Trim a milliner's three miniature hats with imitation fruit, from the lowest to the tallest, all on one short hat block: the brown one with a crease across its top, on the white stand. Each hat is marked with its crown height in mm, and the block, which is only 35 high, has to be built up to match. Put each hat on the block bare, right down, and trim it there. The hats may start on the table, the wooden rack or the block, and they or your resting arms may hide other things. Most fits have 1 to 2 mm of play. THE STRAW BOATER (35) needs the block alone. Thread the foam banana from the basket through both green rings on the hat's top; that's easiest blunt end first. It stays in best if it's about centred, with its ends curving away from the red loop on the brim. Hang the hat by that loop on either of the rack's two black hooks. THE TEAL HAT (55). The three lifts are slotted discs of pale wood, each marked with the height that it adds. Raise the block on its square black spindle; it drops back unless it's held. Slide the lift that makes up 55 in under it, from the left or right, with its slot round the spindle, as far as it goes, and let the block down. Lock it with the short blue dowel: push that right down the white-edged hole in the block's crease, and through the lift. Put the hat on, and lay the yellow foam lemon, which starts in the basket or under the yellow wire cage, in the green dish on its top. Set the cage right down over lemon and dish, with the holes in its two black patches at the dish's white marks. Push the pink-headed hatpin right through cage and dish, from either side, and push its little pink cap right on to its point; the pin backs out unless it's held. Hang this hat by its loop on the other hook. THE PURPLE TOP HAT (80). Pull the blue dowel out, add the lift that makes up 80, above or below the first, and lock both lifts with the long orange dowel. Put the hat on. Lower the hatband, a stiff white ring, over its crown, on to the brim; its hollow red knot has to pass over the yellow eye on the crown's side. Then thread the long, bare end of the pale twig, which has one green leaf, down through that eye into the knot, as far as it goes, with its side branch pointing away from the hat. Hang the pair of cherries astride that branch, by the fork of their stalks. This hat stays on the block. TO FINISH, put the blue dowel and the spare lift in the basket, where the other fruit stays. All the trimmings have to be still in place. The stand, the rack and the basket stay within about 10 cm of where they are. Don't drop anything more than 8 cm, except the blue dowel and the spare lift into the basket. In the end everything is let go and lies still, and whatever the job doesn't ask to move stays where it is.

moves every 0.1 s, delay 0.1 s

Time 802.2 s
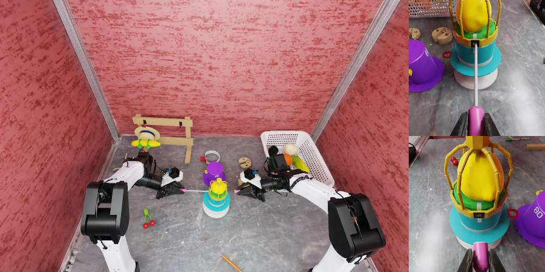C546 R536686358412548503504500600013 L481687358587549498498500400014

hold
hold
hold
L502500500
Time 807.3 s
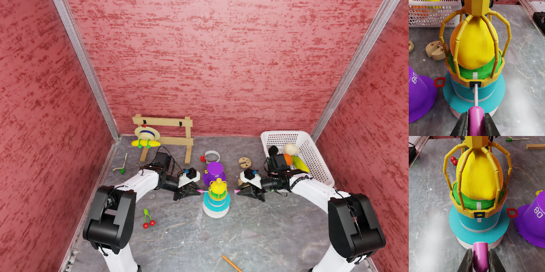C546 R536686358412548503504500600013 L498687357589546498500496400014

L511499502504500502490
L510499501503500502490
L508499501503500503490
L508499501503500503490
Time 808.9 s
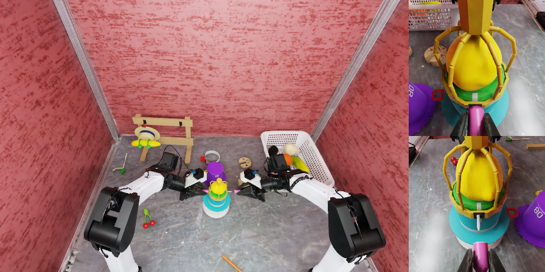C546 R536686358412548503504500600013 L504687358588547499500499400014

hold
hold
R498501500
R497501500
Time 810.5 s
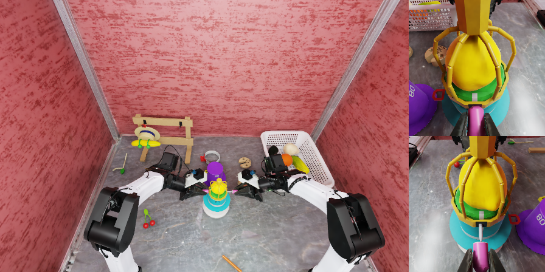C546 R534685358412547502502499600013 L504687358588547499499500400014

R500504500
R500504500
R500504500
R500504500
R500504500
R500503500
hold
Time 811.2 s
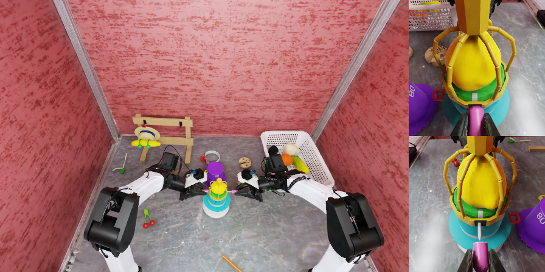C546 R534686358412547502502499600013 L504687358588547499499500400014

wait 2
R499500500
R498500499
R498501500
R498501500
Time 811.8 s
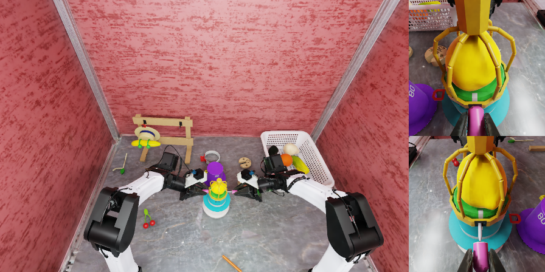C546 R533686358412547502502500600013 L504687358588547499499500400014

R498500500
R498500500
R498500500
R498500500
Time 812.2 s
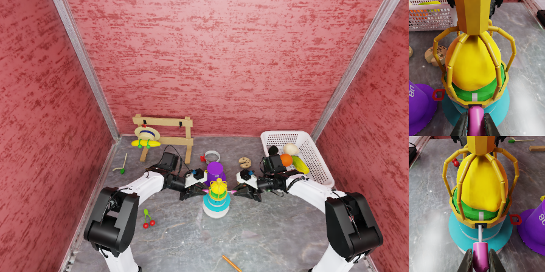C546 R533686358412547502502500600013 L504687358588547499499500400014

R497500500
R496500500
R496500500
R495500500
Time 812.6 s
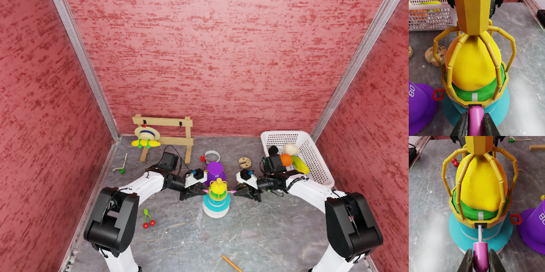C546 R533687358412547502503501600013 L504687358588548499499500400014

R495500500
R495500500
R496500500
R496500500
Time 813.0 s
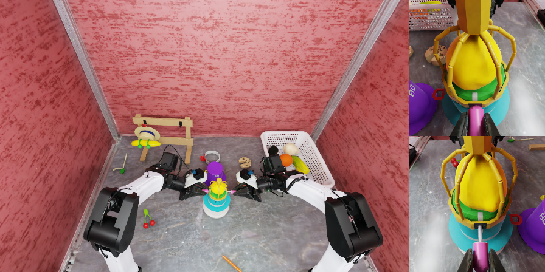C546 R532687358412547502503501600013 L503687358588548500500500400014

R496500500
R497500499
R497500499
R497500499
R500500499
R502500499
R505500499
R507500499
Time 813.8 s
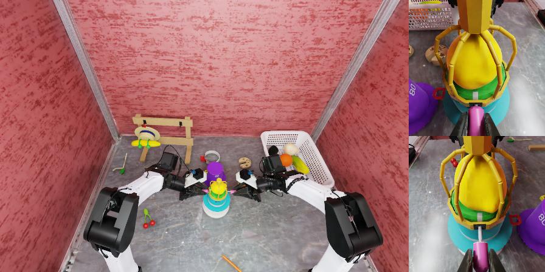C546 R532687358412548502503500600013 L503687358588548500500500400014

R510501499
R512501499
R511500498
R509500498
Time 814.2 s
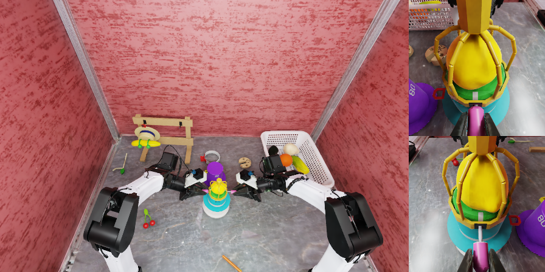C546 R533687358412548502501498600013 L503687358588548500500500400014

R508499498
R507498499
R507498500
R507498500
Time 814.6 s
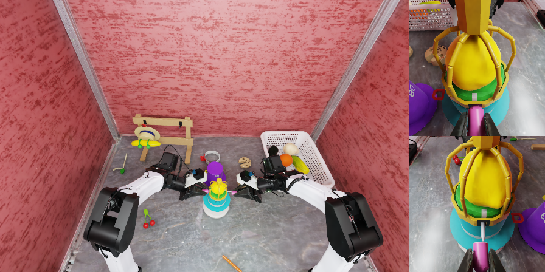C546 R533687357413548501501499600013 L504687358588548499499500400014

R506498500
R503497500
R500497499
R499497500
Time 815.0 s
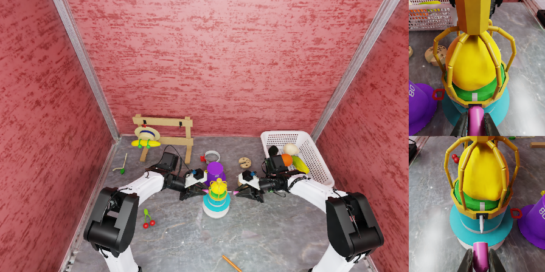C546 R535687357412548502502500600013 L504687358588548499499500400014

R499497500
R500498501
R500498501
R500498501
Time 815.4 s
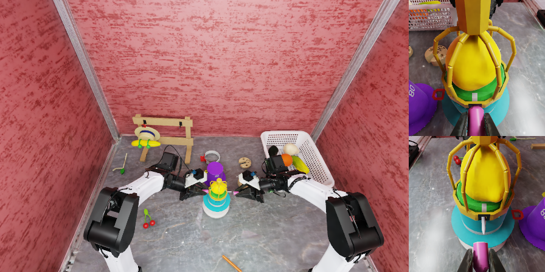C546 R535687357412548501501500600013 L504687358588548499499500400014

R500499501
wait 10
R499498502
R497498502
R496498503
R495498503
R495498503
R496500502
R498501502
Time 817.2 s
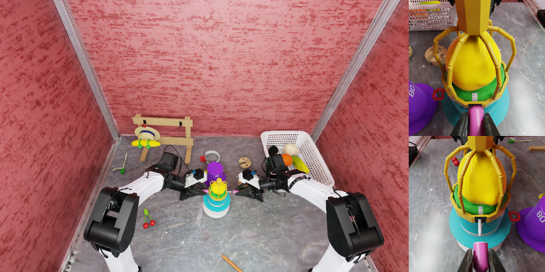C546 R534686358412547502502499600013 L504687358588548499499500400014

R498502501
R498502500
R498502500
R498502501
R498502500
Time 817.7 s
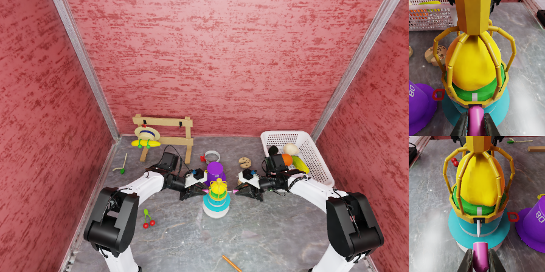C546 R534686358412547502502499600013 L504687358588547499499500400014

R498502500
R499503499
R499503500
R500502500
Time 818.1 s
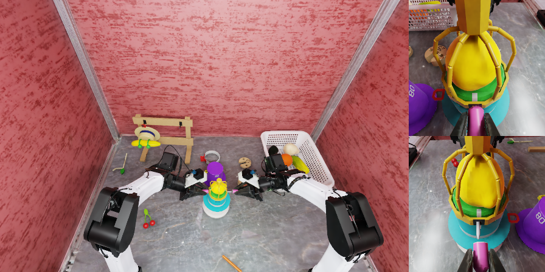C546 R534686358412547502502500600013 L504687358588547499499500400014

hold
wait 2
R499500499
R499500498
R499500498
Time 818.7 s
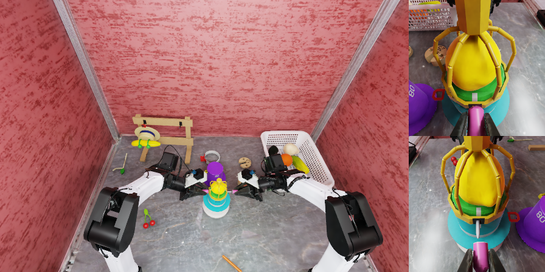C546 R534687358412548502502500600013 L504687358588547499499500400014

hold
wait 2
R500500498
R499500497
R499500497
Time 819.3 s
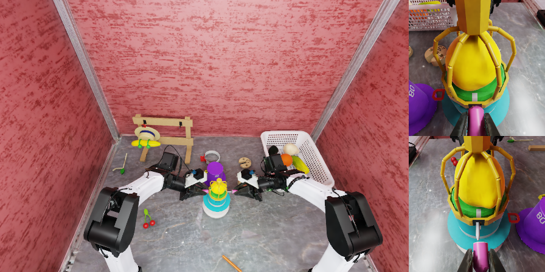C546 R533686358412547502502500600013 L504687358588547499499500400014

R500501497
R501501497
R501501497
R501500497
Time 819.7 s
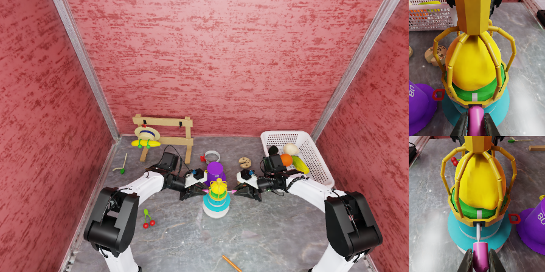C546 R533687358412548502502500600013 L504687358588547499499500400014

R500498499
R500497499
R500497500
R500498500
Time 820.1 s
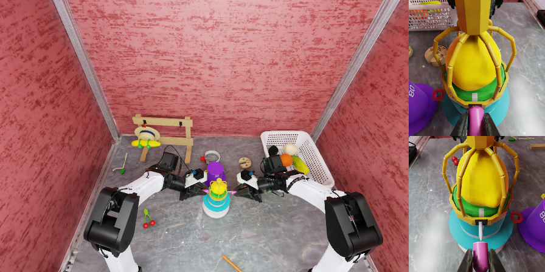C546 R533687358412548502502500600013 L504687358588547499499500400014

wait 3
R499500500
R498500500
R498500500
R497500500
R497500500
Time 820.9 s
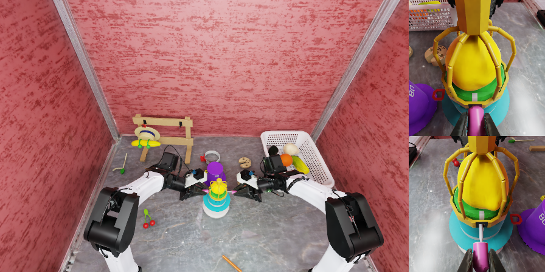C546 R533686358412547502502500600013 L504687358588547499499500400014

R497500501
R497500500
R497500500
R497501500
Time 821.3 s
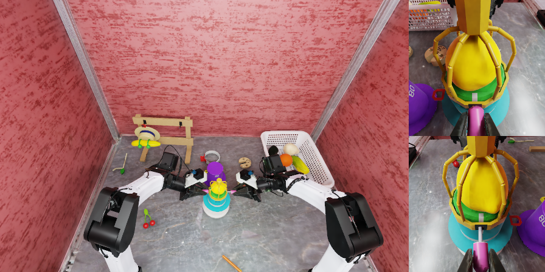C546 R532686358412547502502499600013 L504687358588547499499500400014

R497501500
R498501500
R498501500
hold
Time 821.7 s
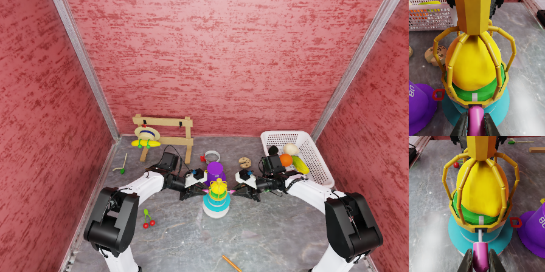C546 R531686358412547502502499600013 L504687358588547499499500400014

hold
hold
hold
hold
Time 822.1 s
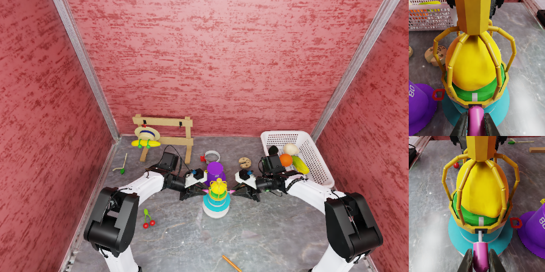C546 R531686358412547502502499600013 L504687358588547499499500400014

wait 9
R499501500 L501500501
R497501500 L502499501
R495501500 L502499501
R493502500 L502500501
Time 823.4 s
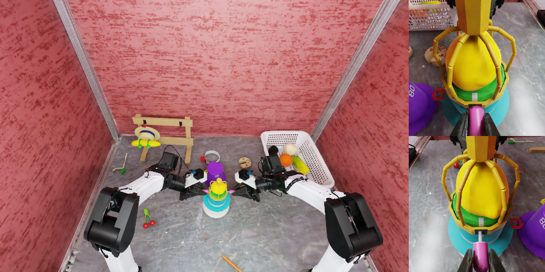C546 R531686358412547502502500600013 L504687358588547499499500400014

R491502500 L502499501
R490502500 L502500500
R488502500 L502500500
R487502499 L502500500
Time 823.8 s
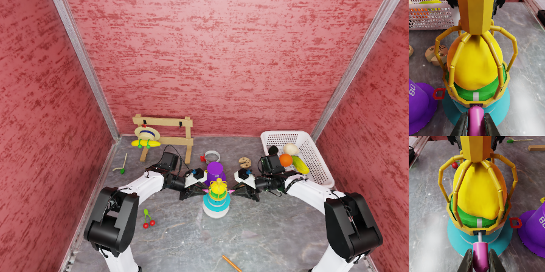C546 R530686358412548503503501600013 L503687358588548500500499400014

R491502499 L503500500
R495502499 L502500500
R495502499
R495502499
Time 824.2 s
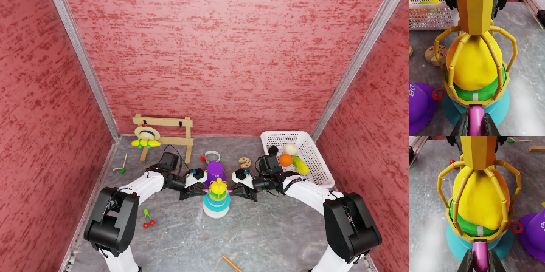C546 R529686358412548503503500600013 L504687358588548499500499400014

R495502499
R495502499
R495502499
R495502499
R494502499 L503500500
R493502499 L504500500
R493502499 L504500500
R493502499 L504500500
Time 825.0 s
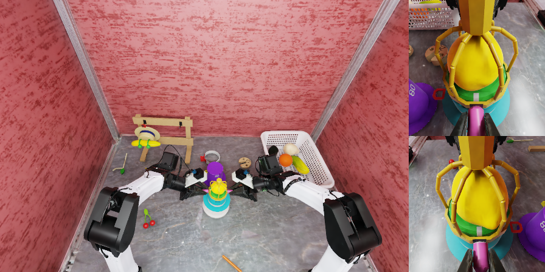C546 R529686358413548503504500600013 L504687358588548500500499400014

R493502498 L504500500
R493502498 L504500499
R493502498 L504500499
R493502498501497501490 L504500499
R493502498501497501490 L504500499
R493502498501497501490 L504500499
R496502498501497501490 L502500499
R499502498 L500500499
R499502498
R499502498500497501523 L500500499501501500523
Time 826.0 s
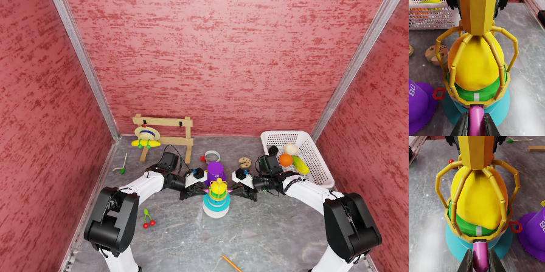C546 R529686358413548503504500600013 L504687358588548500500499400014

R499502498500498501523 L500500499501501500523
R499501499500498501519 L500500499500501500518
L497501499
L496501499
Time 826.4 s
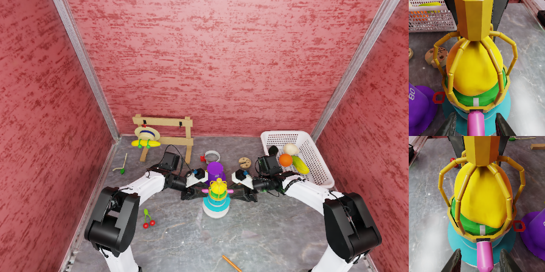C546 R529687358413549502503501600035 L505686358588547499499500400036

R499499502 L496501499
R499498502 L496501499
R498496502 L497501499
R499495501 L498501499
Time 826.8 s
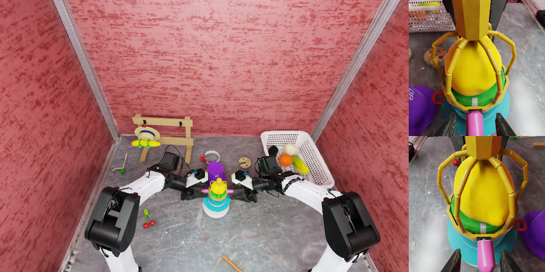C546 R529688358413549502502501600035 L505686358588547499498500400036

R499496501 L498501500
R499497501
R500498501
hold
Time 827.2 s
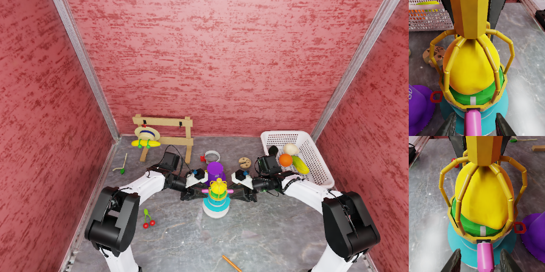C546 R528687358412548501501500600035 L504687357588548498498499400036

hold
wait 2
R509490500 L490490500
R519480499 L481480500
R523472498 L477473499501499500500
